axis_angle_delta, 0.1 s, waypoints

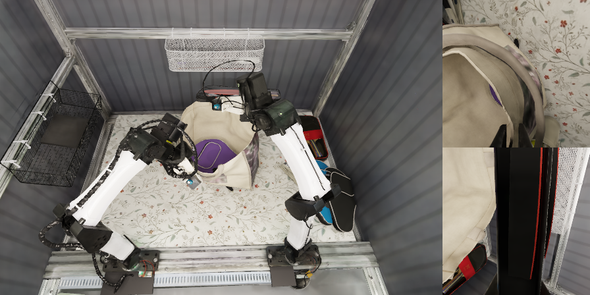R 404 -123 436, 86 3 -52, 52 0 86, 22. L 245 67 288, 22 -42 -88, -46 75 -48, 9. Camera -161 -16 970, 57 -3 -82, -3 -100 1

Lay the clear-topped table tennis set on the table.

right position: 0.9 -3.6 -0.4; rotation: -0.99 0.14 -0.01 8.5; gripper: 0.0
left position: 0.0 0.1 -0.2; rotation: 0.55 0.60 0.58 1.0; gripper: 0.0
